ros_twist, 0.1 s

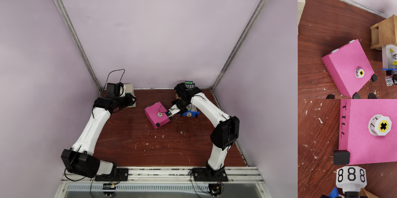R 359 -111 168, 15 25 -96, 80 54 26, 17. L 368 174 289, 61 -46 -65, -4 -83 55, 35. Camera -112 59 873, 64 1 -77, 0 -100 -2

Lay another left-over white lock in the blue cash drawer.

right_twist: {linear: {x: 0.175, y: -0.181, z: 0.049}, angular: {x: 0.54, y: -0.06, z: -0.59}}
right_gripper: {position: 0.000}
left_twist: {linear: {x: 0.000, y: 0.000, z: 0.000}, angular: {x: 0.00, y: 0.00, z: 0.00}}
left_gripper: {position: 0.036}
